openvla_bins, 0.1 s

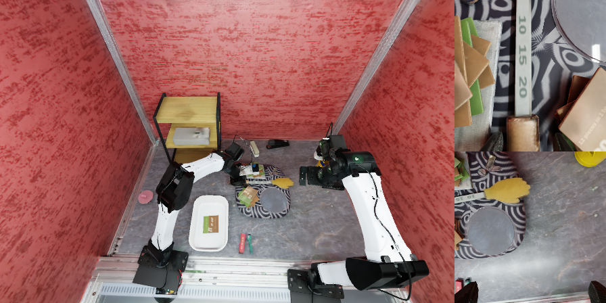R 327 114 690, 5 35 93, 99 11 -9, 87. L 88 151 925, 55 55 63, 1 75 -66, 39. Camera 883, -1 -65 -76

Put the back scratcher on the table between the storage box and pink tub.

128 128 128 128 128 128 255 128 128 128 127 128 128 111
